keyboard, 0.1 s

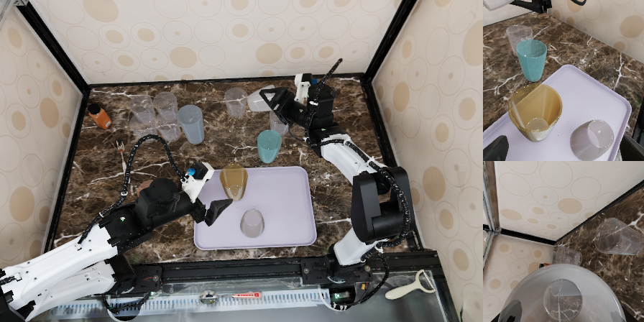R 72 705 567, -69 26 67, 44 89 10, 71. L -74 725 288, 75 42 51, 62 -15 -77, 92. Camera 942, -1 89 46, 100 1 0

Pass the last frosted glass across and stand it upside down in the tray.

R> a11 r1 s16 k2 q2 j4 x41 L> a7 r3 w6 i2 e1 l3
